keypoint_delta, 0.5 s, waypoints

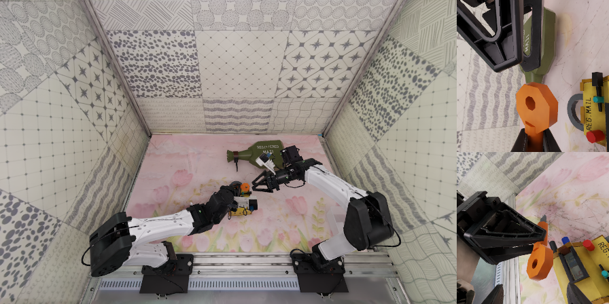R 113 678 379, -92 38 -15, 14 63 76, 55. L 42 697 377, 49 36 79, 7 89 -45, 14. Camera 882, 0 77 63, 100 0 0

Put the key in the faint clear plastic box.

R501511482498523525491464546 L500502499499488507500513494
